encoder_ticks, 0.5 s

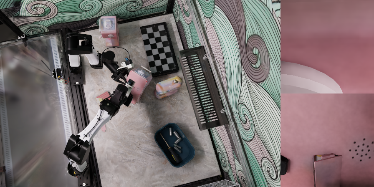R joints 51 109 83 -25 1 2, 320 87 142, 42 47 -77, 75 -66 0, 9. L joints -3 103 15 76 49 -41, 318 157 111, 59 -79 -14, -44 -46 77, 47. Camera 343 -236 1417, 3 23 -97, 99 -13 0
2627,3290,2990,1767,2064,2072,9,2014,3221,2216,2909,2608,1577,47

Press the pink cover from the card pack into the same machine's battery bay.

2627,3313,2997,1785,2066,2074,9,2014,3216,2217,2893,2616,1577,1
